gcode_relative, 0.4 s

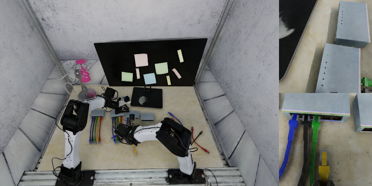R 281 -6 34, 67 -3 -74, -1 -100 3, 6. L 428 38 56, 9 -77 -63, -99 -12 1, 14. Camera -146 -47 877, 67 -1 -74, -1 -100 -1

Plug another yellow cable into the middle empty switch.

T1 G91 G1 X15.3 Y-1.6 Z-10.7 A0.1 B0.1 C-0.4 S0.0
T2 G91 G1 X0.0 Y0.0 Z0.0 A0.0 B0.0 C0.0 S14.2
